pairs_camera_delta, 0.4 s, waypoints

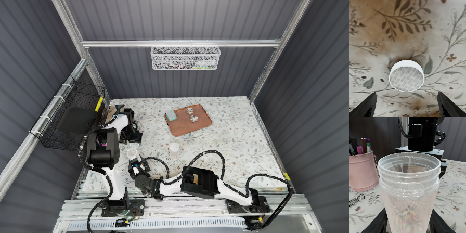R -218 237 839, -48 -64 60, 87 -40 28, 54. L -257 163 937, 1 65 76, 100 -2 1, 80. Camera 876, 0 -63 -78

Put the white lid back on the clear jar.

R: position x=+0 y=+12 z=+15 rotation rx=-0.1 ry=-0.2 rz=-0.1 grip=-14 | L: position x=-1 y=+13 z=+24 rotation rx=+1.5 ry=-1.4 rz=-1.1 grip=+1
